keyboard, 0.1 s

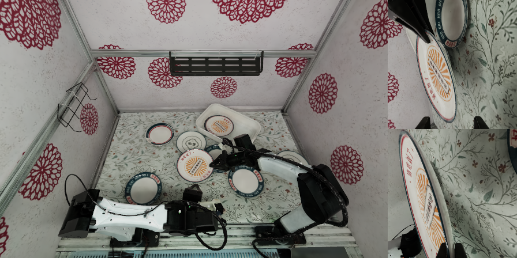R 90 755 404, -84 54 4, 54 84 -4, 4. L 7 718 269, 19 53 82, -9 85 -53, 37. Camera 881, 0 77 64, 100 0 0

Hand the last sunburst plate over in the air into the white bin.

R> d11 r2 w24 e4 l1 x4 L> a1 r17 w10
